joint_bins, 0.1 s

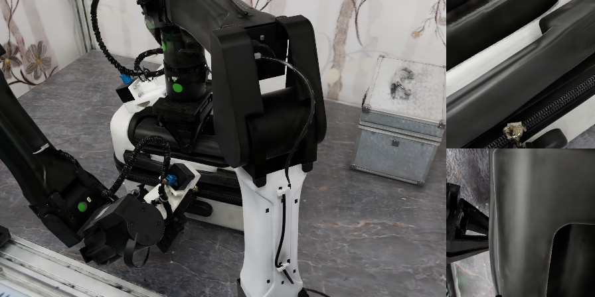R joints 47 98 97 -89 0 -47, 202 -81 208, 0 -1 -100, 100 7 0, 28. L joints -87 113 54 15 -69 -22, 173 -88 99, 94 -24 -25, -31 -89 -34, 6. Camera -301 -367 642, 72 32 -62, 41 -91 0

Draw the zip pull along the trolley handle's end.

128 128 128 128 128 128 42 128 135 139 127 128 131 10
